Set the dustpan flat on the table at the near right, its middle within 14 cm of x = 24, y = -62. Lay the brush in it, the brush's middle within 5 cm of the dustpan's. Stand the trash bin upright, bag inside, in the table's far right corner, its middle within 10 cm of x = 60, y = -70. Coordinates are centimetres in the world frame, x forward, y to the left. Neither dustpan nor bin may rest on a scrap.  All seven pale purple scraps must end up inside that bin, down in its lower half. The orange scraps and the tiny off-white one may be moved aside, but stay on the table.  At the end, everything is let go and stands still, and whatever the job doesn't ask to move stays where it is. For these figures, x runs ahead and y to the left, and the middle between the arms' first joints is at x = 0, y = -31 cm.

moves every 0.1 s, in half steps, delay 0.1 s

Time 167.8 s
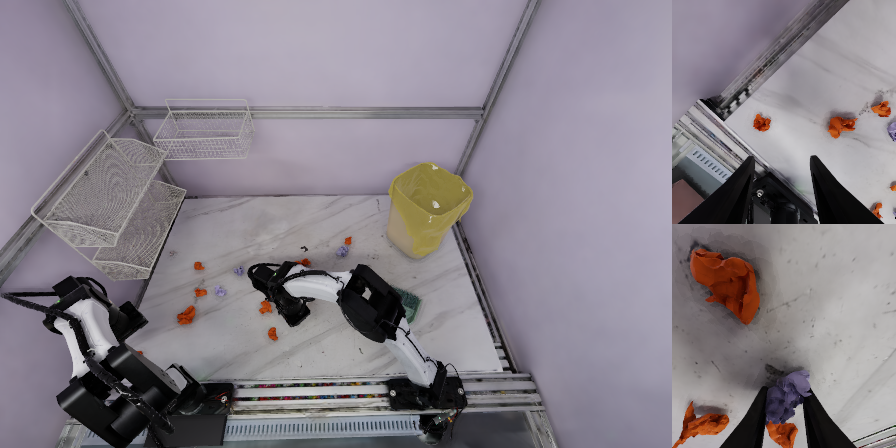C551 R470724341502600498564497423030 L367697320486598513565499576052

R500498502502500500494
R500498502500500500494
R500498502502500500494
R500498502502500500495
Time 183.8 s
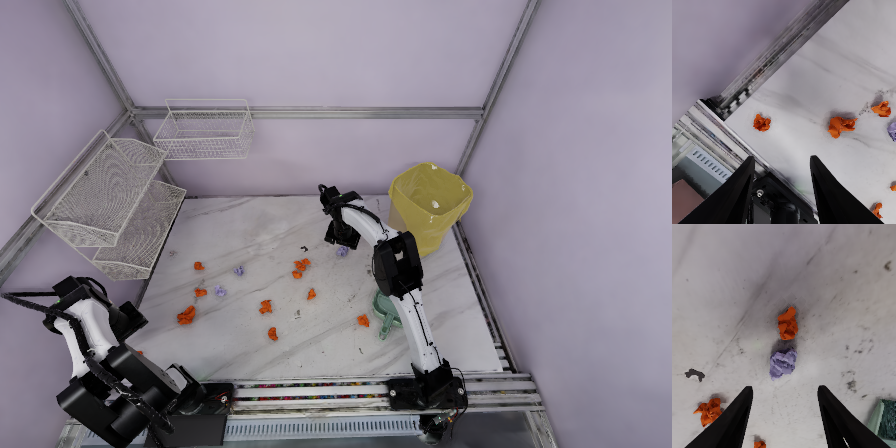C551 R508711403507599516594499467063 L367697320486598513565499576052

R499502506
hold
hold
hold
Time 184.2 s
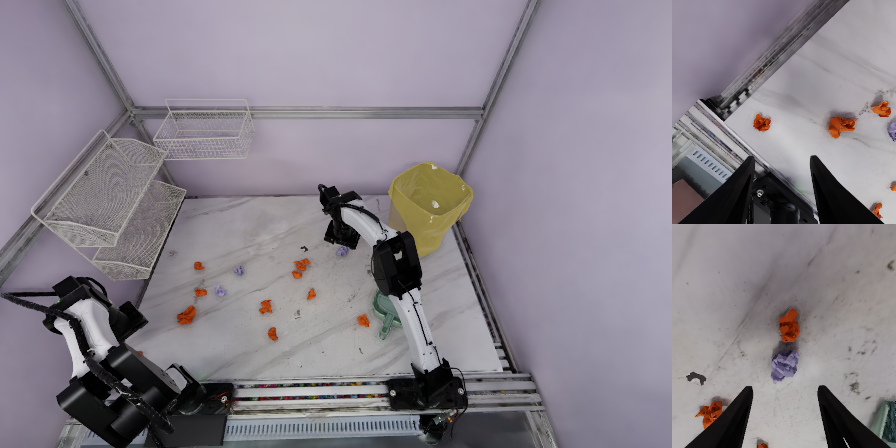C551 R508712403507599516594499466063 L367697320486598513565499576052

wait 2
R502518502
R503534505
R504540503
R506546499
R506544499
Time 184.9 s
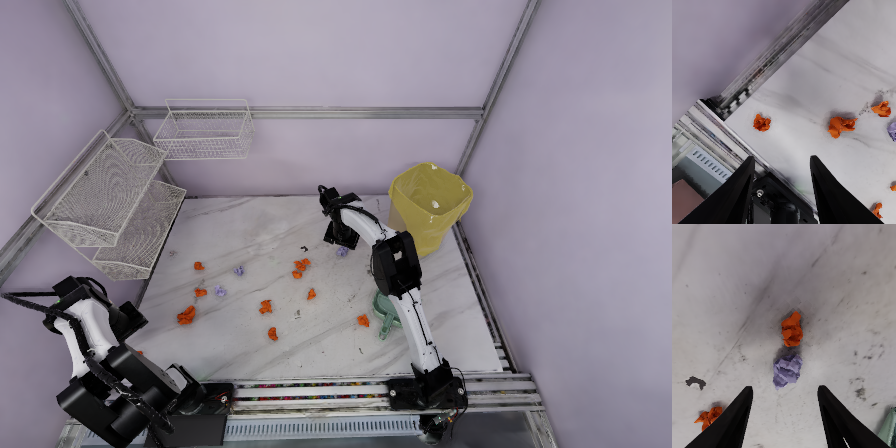C551 R507715404507598516594499466063 L367697320486598513565499576052

R506538499
R508534499
R508532499
R509528497
